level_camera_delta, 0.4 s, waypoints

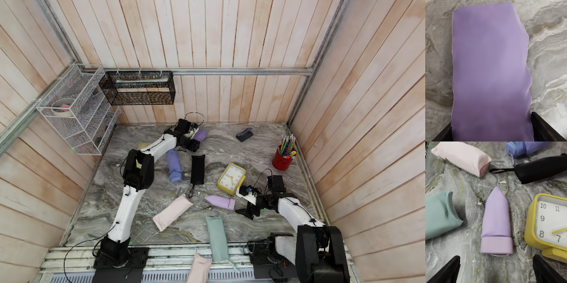R 122 814 319, -79 58 21, 26 -1 97, 79. L -118 859 683, 27 84 47, 88 -1 -48, 79. Camera 880, 0 77 64, 100 0 0

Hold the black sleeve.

R500495502500500500501 L506449514512500495501
